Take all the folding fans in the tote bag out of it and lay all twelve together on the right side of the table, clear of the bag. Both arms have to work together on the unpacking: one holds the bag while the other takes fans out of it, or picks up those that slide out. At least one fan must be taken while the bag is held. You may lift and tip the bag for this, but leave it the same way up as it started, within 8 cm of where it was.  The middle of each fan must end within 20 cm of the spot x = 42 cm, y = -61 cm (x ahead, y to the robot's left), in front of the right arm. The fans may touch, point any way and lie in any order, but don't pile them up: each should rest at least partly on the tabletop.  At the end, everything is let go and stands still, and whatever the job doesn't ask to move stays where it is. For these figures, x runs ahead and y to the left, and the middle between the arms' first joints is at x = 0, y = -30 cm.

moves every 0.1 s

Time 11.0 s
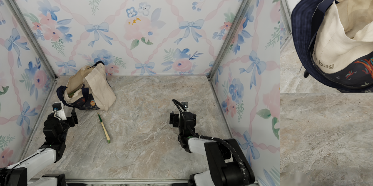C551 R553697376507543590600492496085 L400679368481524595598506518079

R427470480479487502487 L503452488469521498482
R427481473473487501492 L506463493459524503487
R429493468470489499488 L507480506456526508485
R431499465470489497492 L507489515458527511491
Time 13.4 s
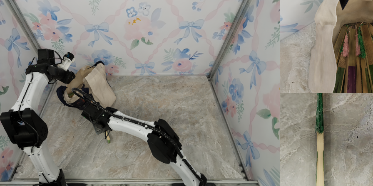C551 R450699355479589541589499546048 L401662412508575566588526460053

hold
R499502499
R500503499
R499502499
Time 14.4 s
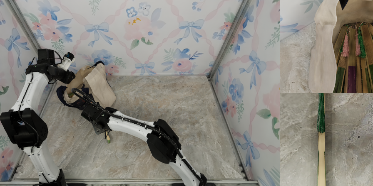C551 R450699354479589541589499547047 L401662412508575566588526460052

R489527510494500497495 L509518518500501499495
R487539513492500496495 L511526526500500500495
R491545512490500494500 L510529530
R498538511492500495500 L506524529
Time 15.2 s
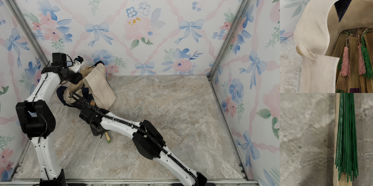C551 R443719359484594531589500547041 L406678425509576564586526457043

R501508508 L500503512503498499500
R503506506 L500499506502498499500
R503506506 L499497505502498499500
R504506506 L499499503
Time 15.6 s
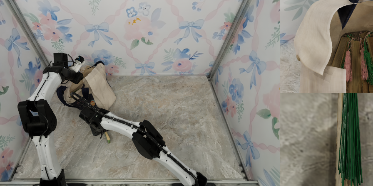C551 R442719359483594531588500547041 L406679427508575565587527458043

R504506506 L499498503
R504506505 L499499503
R504506503 L499499502
R503506501
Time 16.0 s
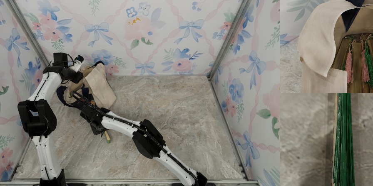C551 R442719361482593531588501547041 L406678427508575566587526459043

R503506499
R504506499
R503506499
R503506499
R503506499
R505501500 L501495500500502500500
R506496500 L501488500500504500500
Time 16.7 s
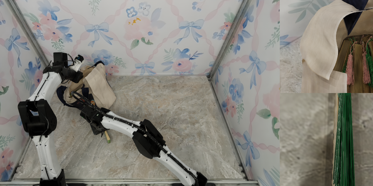C551 R442719361482593531588501547041 L406677428508574567587527460043

R506496500499500498460 L501489499500504500460
R506496500499500498460 L503495496498504500460
R506496500499501498482 L503503493496504500481
R506496499499501498492 L504507492496504499500
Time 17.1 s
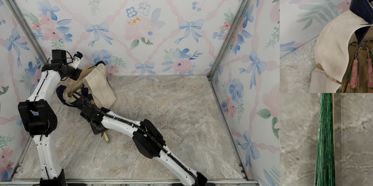C551 R442719361482593531588501548009 L405673430508572569587528460002

R506496499499501498492 L504507492496504499500
R505496499499501498492 L505508492496504499500
R504496500 L505508492496504499499
R502496499 L504508493496503499499
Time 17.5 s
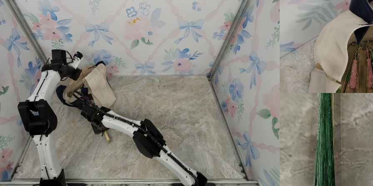C551 R444719361485594530588499547009 L406673430509572569587528459002

R499497499 L504507493496503500499
R497498499 L504507493496502500499
R497498499 L502507494496501500499
R497498499 L501506495497500500499
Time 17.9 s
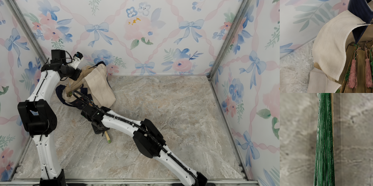C551 R445719361485594530588499547009 L406673430511572568586528457002

R497498500 L500506495
R497498500 L499505496
R497498500 L499504496
R497498500 L499502496
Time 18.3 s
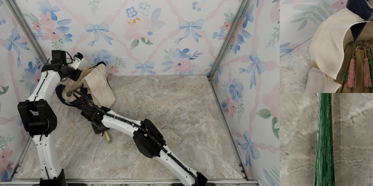C551 R445719361485594530588499547009 L406674429511573568586527457002

R497498500 L499501496
R497498500 L499501497
R498498501 L499501497
R498498501 L499500497
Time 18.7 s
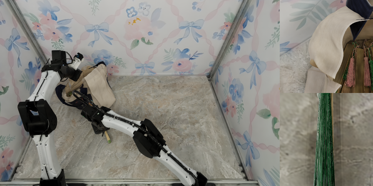C551 R445719361485594530588499547009 L406675429511573567586527457002

R498498501 L499500498
R498498501 L499499498
R498498501
R498498501
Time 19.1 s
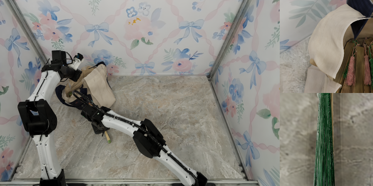C551 R445719361485594530588499547009 L406675428511574566586526457003

R498498501 L500498500
R498498501 L500497500
R498498501 L500497501
R498498501 L500496502
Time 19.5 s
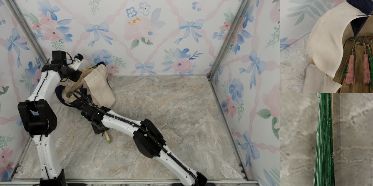C551 R444719361485594530588499547009 L406676428511575566586526457003

R498499501 L500496502
R499499500 L500496502
L500496502
L500496502
L500496502
L500496502
L500496502
R503485500 L500496502
R506471500 L499496502
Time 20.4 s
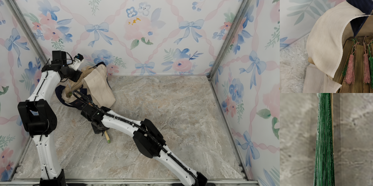C551 R444718361485594530588499547009 L406676428510575565586526457002

R515456499 L500496502
R522446498500501501492 L500497502
R552448496500504501492 L500498501
R576451495501507501492 L499498501
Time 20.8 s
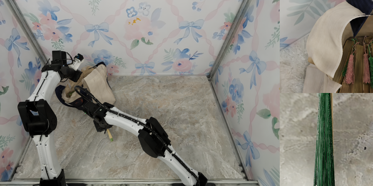C551 R454709359488595528589498545009 L406676428510575565586526457002

R596459495502510501492 L505489495501498500499
R594462501505511505492 L510481489501497500499
R591469502505510506492 L516475481500494500499
R591473501505509505492 L519473476500492499499
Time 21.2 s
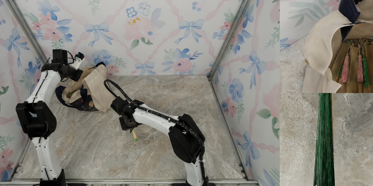C551 R489701356493595529595498531009 L409671424508575566587527459002

R590478500505508504492 L522482467499488497499
R591483497504508503492 L527483462500486495499
R591490495504506502492 L531484458502485493499
R589496495503505502492 L532484460503483492499
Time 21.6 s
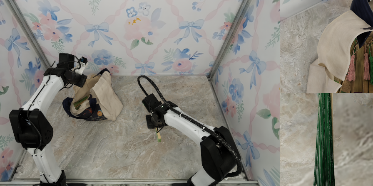C551 R521697355495595532599500516009 L418670407502579561592522468003

R588503494503503501492 L532484462505482492499
R586507494502502501492 L531484465506481492499
R585510494502501501492 L532484468507480491499
R584510494503499501492 L533484469508480491499
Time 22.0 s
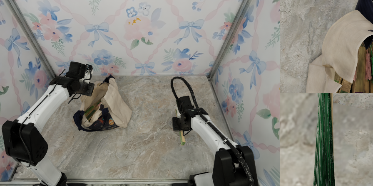C551 R554701353499595532600500502009 L430669391496581559597518481003

R582511495503498500492 L535485471508479491499
R581511496504497500492 L536485471508479491499
R562512499504494500492 L537486472509479491499
R545516500503492500492 L537487473509478491499
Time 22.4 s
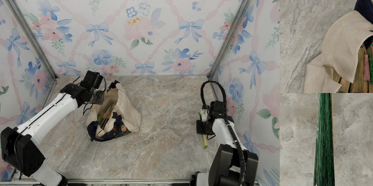C551 R582705350502595533600500492009 L444669377490581558599515495002

R521523501502491500492 L537488473509478491499
R508525503502491501492 L537488474509477491499
R502526504503493501492 L538489474509477490499
R503526505503495501492 L540489474509477490499
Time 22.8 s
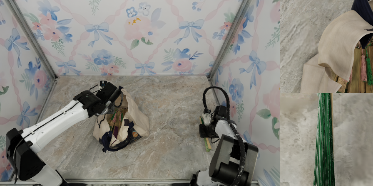C551 R586714349500595532600501498009 L457670362485581557599512509002

R501517505504496500492 L537494482509479490499
R500509505504497500492 L531499489510480491499
R500500506504497500525 L517506499510483492499
R499498505503497500525 L511512505509486492499
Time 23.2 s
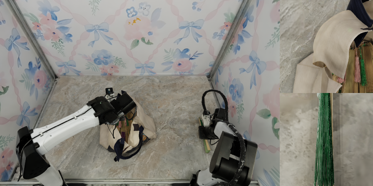C551 R586717350500594533600500499023 L466671354482580557597507521003

R498498502501498501519 L502518509508489489499
R498497501 L498522510509492485499
R497482500497498501500 L493516510511493474499
R496467500493498501500 L492507510514495464499
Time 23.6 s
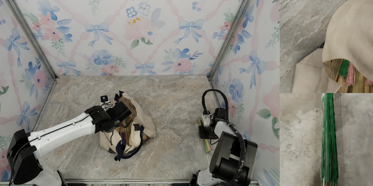C551 R587716350500595533600501499033 L459681351484581557596499527003

R486445503490497501500 L495503512515496458499
R475433502488496501500 L500501514517498457499
R449435501492493502500 L505500517517499460499
R432441499496493503500 L509497520517500461499
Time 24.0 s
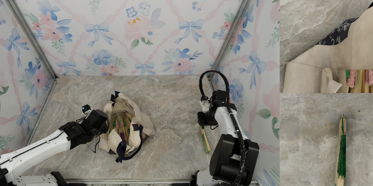C551 R578695359498595531600499507033 L449688348506578563589467532002

R421448499499493504500 L517489521515501471499
R422447505503494504500 L522486521512502479499
R425445512506495503500 L525483521510503486499
R427444515508495503500 L522483520510502488499
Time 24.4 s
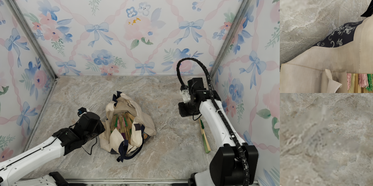C551 R550677364490592537598502521033 L450689349517574565584454530002

R428447518508495502500 L518483519509501490499
R429451519507495502500 L516482519509500491499
R429456515507495501500 L515482518509499491499
R430459511507495500500 L512481517509499492499
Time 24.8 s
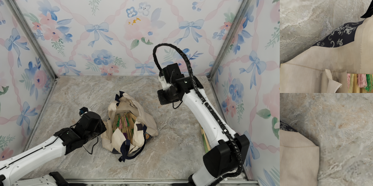C551 R523660371482587546594502533033 L452690350520573565583452529002

R435469498505495500510 L510481516509498493499
R440478489504496499510 L508481515509498494499
R445491475502496499515 L507481514509498494499
R446497467502496498510 L505482513508498495499
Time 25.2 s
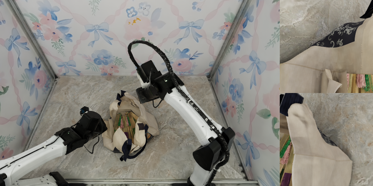C551 R500653367476584548590502543049 L453689351522572566582450527002

R458501469501498499510 L504483512507498495499
R468501476502499499505 L503486509506498497499
R485499489 L502489507505498498499
R496499498502503499500 L500492505503498499499
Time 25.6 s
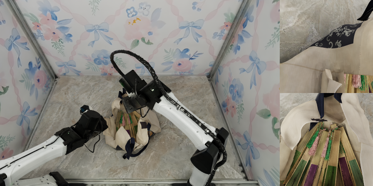C551 R489654358473584547588501547056 L455687353524568569580445526002

R502499503502504499500 L498494504
R503499504501503499500 L498496502
R502499503 L498499500
R502499503 L498501499
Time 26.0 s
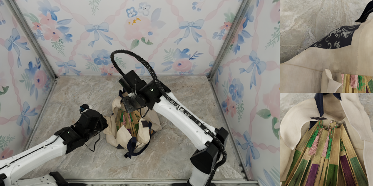C551 R489654359475584548589501545056 L455685354524567571579444526002

R501499502 L497502499
R501498501 L498502499
R501498500 L498502499
L498502499
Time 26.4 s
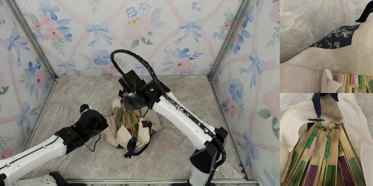C551 R489654359476584549590500545056 L455685354524566571579444526002

L498502499
L498502499
L498502499
L498502499
L498502499
L498502499
L499502499
L499502499
L499501499
L499502499
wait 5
R498512500497502498505
R496525500493504497505
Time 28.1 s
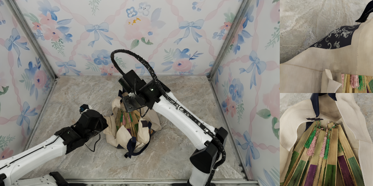C551 R489654359476584548590500544060 L455685353524567571579444526002

R494548499488506494511
R493566498483508492509
R498577498481508492506
R502579499480508493500
